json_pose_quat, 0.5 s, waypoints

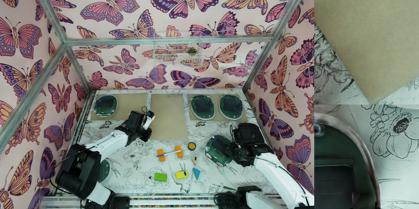R 206 -309 79, 33 -11 -94, -67 -72 -16, 19. L 346 123 92, 50 -38 -78, -59 -81 1, 24. Camera -116 61 883, 63 1 -77, -1 -100 -2
{"right": {"position": [0.206, -0.309, 0.079], "rotation": [0.013, -0.911, 0.372, -0.177], "gripper": 0.019}, "left": {"position": [0.346, 0.123, 0.092], "rotation": [0.107, 0.896, -0.292, 0.315], "gripper": 0.024}}

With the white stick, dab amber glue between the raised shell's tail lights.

{"right": {"position": [0.195, -0.276, 0.106], "rotation": [0.117, -0.829, 0.542, -0.075], "gripper": 0.000}, "left": {"position": [0.268, 0.063, 0.082], "rotation": [0.183, 0.801, -0.496, 0.281]}}
